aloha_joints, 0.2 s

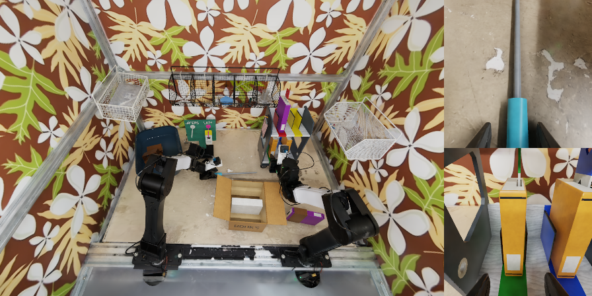R joints 15 88 32 40 14 4, 422 -231 141, 96 1 -29, 2 -100 1, 48. L joints -15 122 72 -17 45 60, 395 78 13, 8 -75 -66, -100 -10 0, 40. Camera -130 44 880, 63 0 -77, 1 -100 1
[-0.254, 2.123, 1.265, -0.300, 0.784, 1.043, 0.43, 0.263, 1.537, 0.560, 0.691, 0.244, 0.062, 0.52]

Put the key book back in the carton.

[-0.254, 2.123, 1.265, -0.300, 0.784, 1.043, 0.42, 0.269, 1.416, 0.526, 0.518, 0.253, 0.031, 0.53]
